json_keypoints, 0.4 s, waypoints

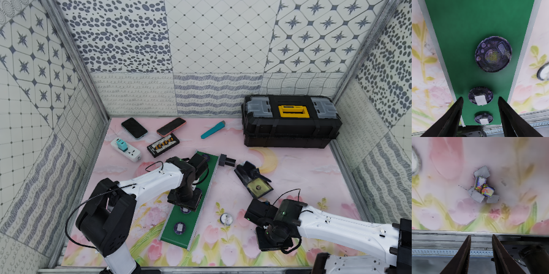R 100 -151 67, 0 -1 -100, 6 -100 1, 32. L 238 130 65, -1 1 -100, -34 -94 0, 56. Camera -111 59 887, 64 0 -77, 0 -100 0
{"right": {"points": [100.5, -150.5, 187.2, 98.4, -125.3, 67.0, 101.7, -177.2, 67.3]}, "left": {"points": [239.0, 128.9, 185.2, 224.9, 93.8, 65.1, 251.1, 165.3, 65.3]}}

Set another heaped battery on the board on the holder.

{"right": {"points": [118.9, -154.3, 185.9, 109.5, -132.1, 65.8, 127.9, -177.4, 66.0]}, "left": {"points": [260.8, 114.8, 216.4, 246.3, 79.2, 96.5, 272.6, 151.2, 96.4]}}
